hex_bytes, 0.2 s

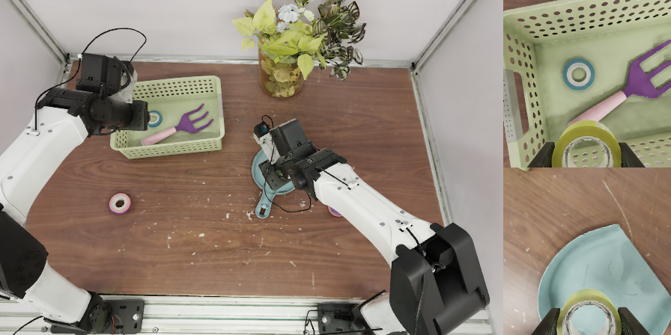R 63 703 289, -24 89 38, 83 -1 55, 41. L -280 637 397, 2 88 47, 100 0 -5, 48. Camera 777, 1 93 38, 100 -1 0

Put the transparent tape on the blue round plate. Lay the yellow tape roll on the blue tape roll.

7CA87D8097FE80980DFFF89B7F29498148267D0F5A
